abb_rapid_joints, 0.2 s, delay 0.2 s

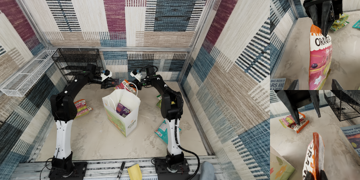R joints 11 129 115 -36 -63 -39, 500 -62 206, 12 93 -35, 97 -18 -14, 11. L joints -10 133 129 -51 61 62, 505 65 223, 11 -91 -40, -99 -5 -16, 45. Camera -109 -69 807, 68 -3 -73, -4 -100 1
T_ROB_R: MoveAbsJ [10.8,128.5,114.7,-36.1,-63.1,-39.1], vmax, fine, tool0;
T_ROB_R: g_MoveTo 10.9;
T_ROB_L: MoveAbsJ [-10.2,132.9,128.6,-50.7,61.3,62.4], vmax, fine, tool0;
T_ROB_L: g_MoveTo 44.6;

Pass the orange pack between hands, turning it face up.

T_ROB_R: MoveAbsJ [10.7,127.2,113.3,-34.5,-67.3,-38.7], vmax, fine, tool0;
T_ROB_R: g_MoveTo 8.1;
T_ROB_L: g_MoveTo 45.1;
